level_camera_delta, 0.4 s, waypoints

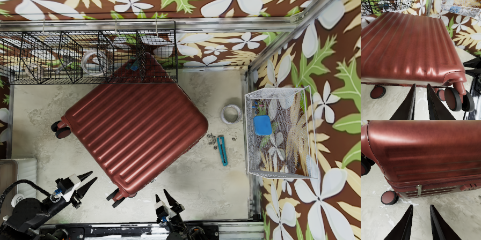R -76 786 -236, -48 43 76, 85 0 53, 31. L -300 672 -143, 65 54 54, 68 -9 -73, 19. Camera 933, 0 100 7, 100 0 0

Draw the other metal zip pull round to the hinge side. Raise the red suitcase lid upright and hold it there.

R500500500500500500499 L515509427494502514501
